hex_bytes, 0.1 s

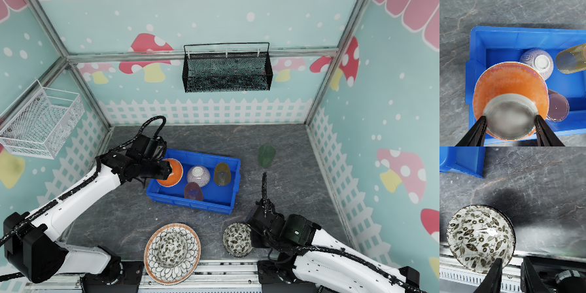R 126 761 221, -20 94 27, 98 20 2, 24. L -224 684 445, 19 85 50, 97 -9 -22, 52. Camera 880, -1 77 63, 100 1 0

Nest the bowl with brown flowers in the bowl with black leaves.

7F880D82C7FF7FA80ABEE7E680E86A80E7A48029BE
